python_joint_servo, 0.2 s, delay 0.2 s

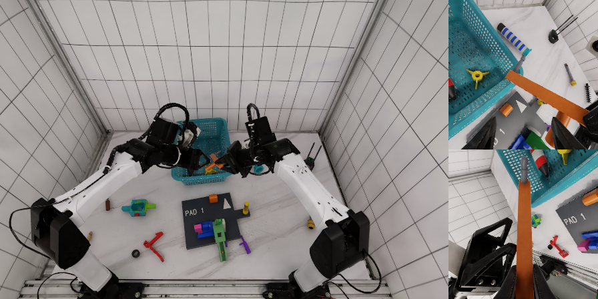R joints 24 90 88 -47 -37 71, 330 -49 278, 23 76 -61, -43 -48 -76, 16. L joints -31 96 90 -40 20 -16, 364 19 256, 37 -63 -68, -50 -75 43, 57. Camera -123 -60 886, 65 0 -76, 0 -100 0
right.servo_j([0.414, 1.577, 1.534, -0.813, -0.647, 1.231])
right.gripper.move(0.016)
left.servo_j([-0.549, 1.669, 1.573, -0.698, 0.349, -0.271])
left.gripper.move(0.057)

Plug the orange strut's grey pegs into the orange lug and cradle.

right.servo_j([0.320, 1.718, 1.768, -1.187, -0.824, 1.378])
right.gripper.move(0.000)
left.servo_j([-0.555, 1.572, 1.393, -0.405, 0.367, 0.071])
